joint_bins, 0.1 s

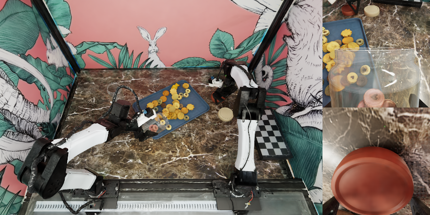R joints -4 146 131 -76 0 -45, 485 -338 20, -4 0 -100, 65 -76 -2, 92. L joints -26 77 37 -3 37 30, 250 58 129, 22 -81 -54, -96 -27 1, 82. Camera -139 8 871, 55 1 -83, 0 -100 -2

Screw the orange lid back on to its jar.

129 131 132 127 128 129 254 128 128 128 128 128 128 113
